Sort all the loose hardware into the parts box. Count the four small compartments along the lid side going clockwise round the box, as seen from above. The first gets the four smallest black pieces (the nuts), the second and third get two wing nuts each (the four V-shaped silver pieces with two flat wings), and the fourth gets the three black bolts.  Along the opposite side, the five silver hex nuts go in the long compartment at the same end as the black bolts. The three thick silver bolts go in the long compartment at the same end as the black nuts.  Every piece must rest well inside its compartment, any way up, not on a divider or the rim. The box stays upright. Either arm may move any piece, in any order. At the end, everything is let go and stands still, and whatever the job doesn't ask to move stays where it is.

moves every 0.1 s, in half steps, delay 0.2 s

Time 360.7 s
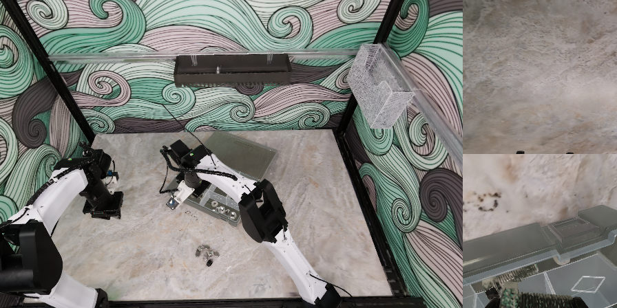C550 R459706379481596519420474554051 L402693346499600498600501504031

R497538503494500498490
R496526505
R496516505
R497508503
R497504503
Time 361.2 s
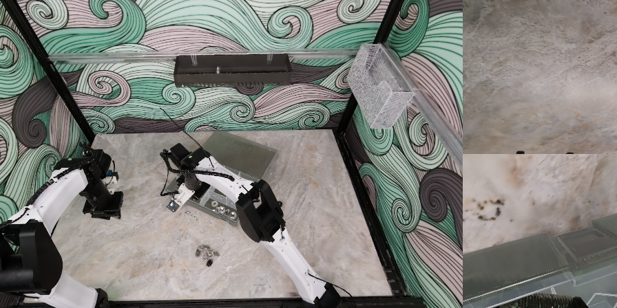C550 R460711379483597517420477555051 L402693346499600498600501504031

R497504503
R497504503
R497504503
R497504503499500502514
R497502503499500502507
R497502501499500502505
R500506500
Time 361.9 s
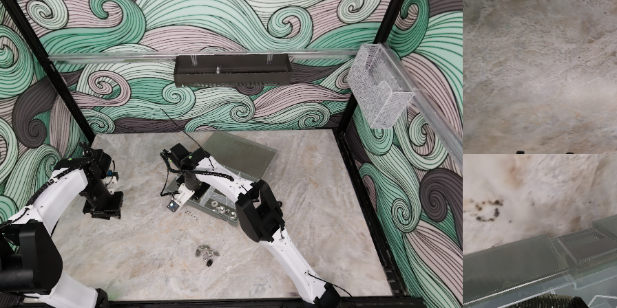C550 R459711379483597517420476555056 L402693346499600498600501504031

R501508498
R501508498
R501504498
hold
hold
